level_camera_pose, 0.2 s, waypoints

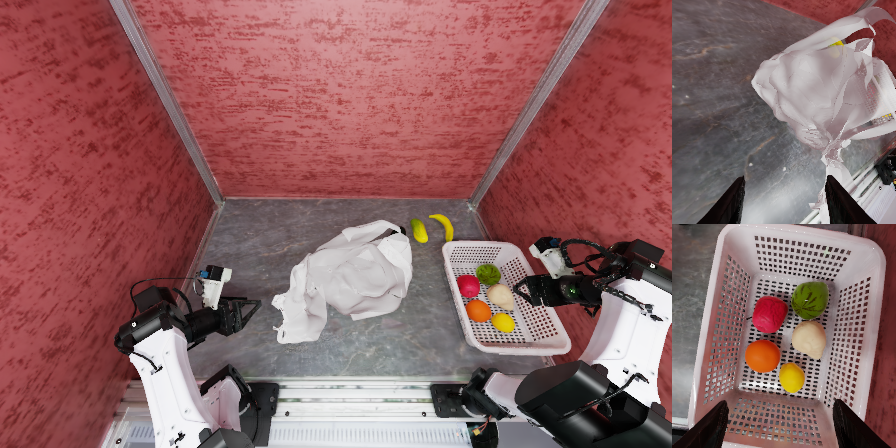R 496 571 266, -5 89 45, 99 -2 15, 71. L -212 597 234, 61 53 59, 79 -51 -34, 55. Camera 799, 1 77 63, 100 -1 0
R624643317495589545599498515071 L447649308561553559579449466055

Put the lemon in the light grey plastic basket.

R622641316493589546599500513071 L447649308561553559579448466055
